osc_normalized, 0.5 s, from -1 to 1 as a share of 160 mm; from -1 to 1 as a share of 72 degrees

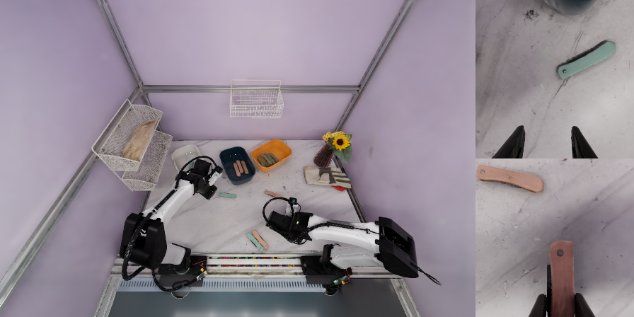R 169 -157 62, 51 -14 -85, -22 -97 2, 22. L 303 208 112, 34 -15 -93, -61 -79 -9, 42. Camera -120 68 885, 63 0 -78, 0 -100 0

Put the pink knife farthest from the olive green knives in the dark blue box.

[0.078, 0.065, 0.058, 0.004, -0.007, 0.020, 1.00, 0.000, 0.000, 0.000, 0.000, 0.000, 0.000, 0.12]
